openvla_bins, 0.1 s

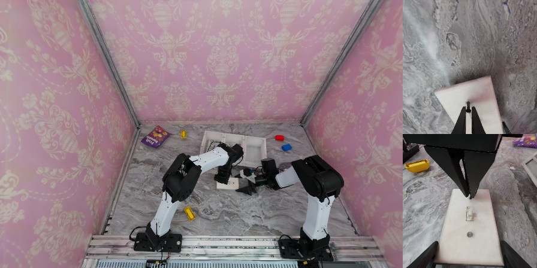R 188 259 921, -91 23 34, 6 -74 67, 70. L 108 241 911, 2 67 74, 38 -69 61, 5. Camera 897, -3 -65 -76

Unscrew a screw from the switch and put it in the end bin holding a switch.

128 128 128 128 128 128 131 128 128 128 128 128 128 0
